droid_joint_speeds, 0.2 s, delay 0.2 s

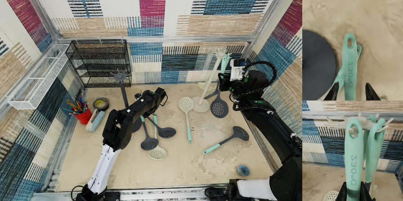R joints -4 82 68 3 -13 -1, 473 -304 334, 97 15 -20, 15 -99 -2, 17. L joints -34 138 120 -64 -26 -73, 458 92 49, 33 30 -89, 66 -75 -1, 38. Camera -47 57 795, 63 -1 -78, -3 -100 -1

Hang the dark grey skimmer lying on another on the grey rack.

[-0.24, 0.15, 0.05, 0.14, -0.59, -0.04, 1.00, 0.00, 0.00, 0.01, -0.01, 0.01, 0.00, 0.58]
